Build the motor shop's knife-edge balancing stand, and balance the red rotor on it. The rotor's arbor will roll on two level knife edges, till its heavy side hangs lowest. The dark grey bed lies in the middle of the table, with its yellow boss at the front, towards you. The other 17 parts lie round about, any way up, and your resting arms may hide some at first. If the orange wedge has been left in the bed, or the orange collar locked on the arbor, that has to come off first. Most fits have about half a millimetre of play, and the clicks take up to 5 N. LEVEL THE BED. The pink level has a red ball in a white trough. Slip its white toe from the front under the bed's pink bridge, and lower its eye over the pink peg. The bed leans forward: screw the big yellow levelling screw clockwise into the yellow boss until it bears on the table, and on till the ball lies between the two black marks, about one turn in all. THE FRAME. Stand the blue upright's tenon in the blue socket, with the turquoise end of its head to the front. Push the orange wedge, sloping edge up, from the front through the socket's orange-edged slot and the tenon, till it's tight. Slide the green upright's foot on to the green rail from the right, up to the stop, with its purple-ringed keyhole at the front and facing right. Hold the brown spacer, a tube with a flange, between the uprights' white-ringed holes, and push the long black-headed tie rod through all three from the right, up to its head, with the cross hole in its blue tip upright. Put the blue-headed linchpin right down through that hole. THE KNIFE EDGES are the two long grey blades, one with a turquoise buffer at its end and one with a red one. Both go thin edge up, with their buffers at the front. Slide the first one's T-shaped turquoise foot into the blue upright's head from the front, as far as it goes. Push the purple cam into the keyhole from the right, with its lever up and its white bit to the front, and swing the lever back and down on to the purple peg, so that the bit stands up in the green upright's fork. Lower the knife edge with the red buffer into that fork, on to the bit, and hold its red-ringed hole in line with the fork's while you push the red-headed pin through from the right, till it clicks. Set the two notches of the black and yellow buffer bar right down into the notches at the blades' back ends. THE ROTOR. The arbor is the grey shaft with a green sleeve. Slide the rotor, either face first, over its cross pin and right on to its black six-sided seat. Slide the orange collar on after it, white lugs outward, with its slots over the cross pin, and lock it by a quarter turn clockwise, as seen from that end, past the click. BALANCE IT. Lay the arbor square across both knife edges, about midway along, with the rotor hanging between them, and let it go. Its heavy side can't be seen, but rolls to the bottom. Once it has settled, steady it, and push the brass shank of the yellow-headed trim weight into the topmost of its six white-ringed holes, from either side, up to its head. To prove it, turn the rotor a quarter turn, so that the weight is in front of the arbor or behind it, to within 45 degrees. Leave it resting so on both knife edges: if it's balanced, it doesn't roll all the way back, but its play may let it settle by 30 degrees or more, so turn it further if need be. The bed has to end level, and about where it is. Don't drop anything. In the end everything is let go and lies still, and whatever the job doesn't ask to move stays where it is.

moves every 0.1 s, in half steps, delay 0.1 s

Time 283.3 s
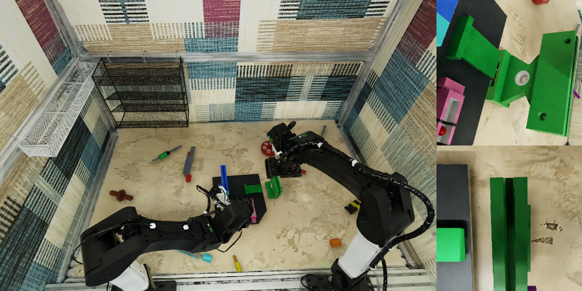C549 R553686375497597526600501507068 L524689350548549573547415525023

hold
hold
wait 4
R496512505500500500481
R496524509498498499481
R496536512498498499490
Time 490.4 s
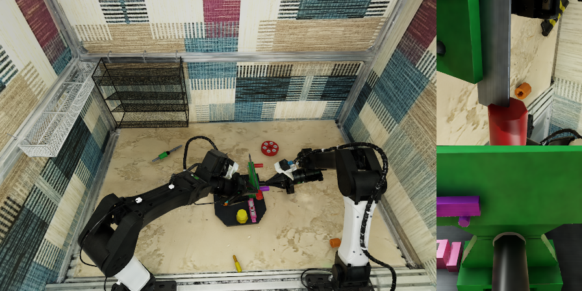C549 R544703377404527493493501600000 L527678351584555506554416506044

R494500498
R494500498
R497500498
R497500498
R497500498
R497500498
R497500498
R497500498
R494500498500496503500
R490500497
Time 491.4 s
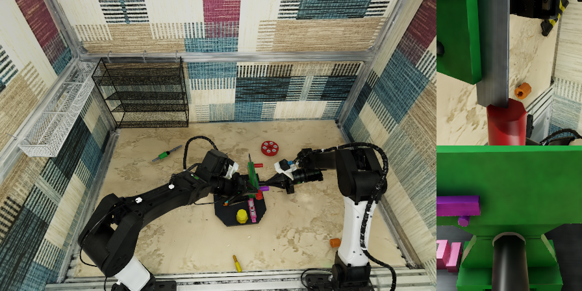C549 R544703377404527493493501600000 L527678351584555506554416506044

R488500496
R485500497
R485500497
R487500498
R488500496
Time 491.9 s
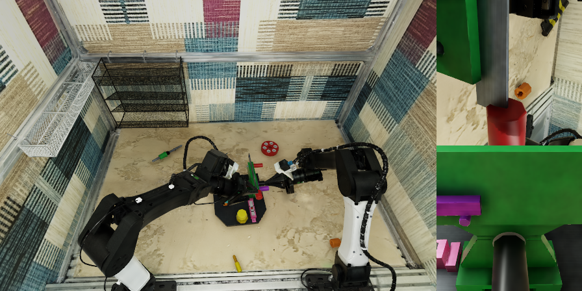C549 R544703377404527493493500600000 L527678351584555506554416506044

R488500496
R488498496
R488500496
R488500496
R488500496
R488500496
R488500496
R488500496
R488500496
R488500496
R486500495
R485498494
R484498496
R483498493
R485498494
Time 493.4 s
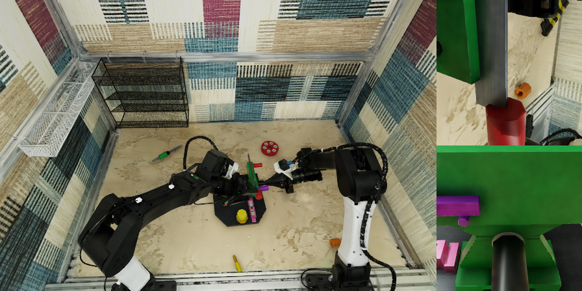C549 R543703377404527493493500600000 L527678351584554506554416506044

R486498492
R486498492
R486498492
R487500491
R487498491
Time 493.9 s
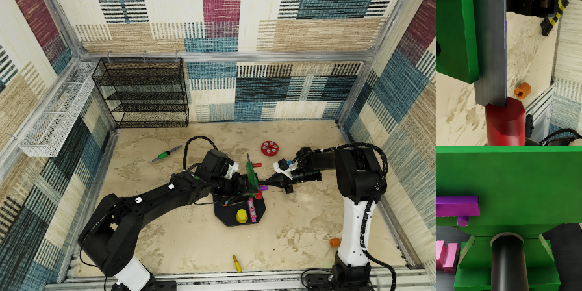C549 R543703377404527493493499600000 L527678351584554506554416506044

R487500491
R487500491
R487498491
R487498491
R487498491
R487500491
R487498491
R494500491496496502540
R500500490496496502540
R515500489494496501540
R538504495491500499532
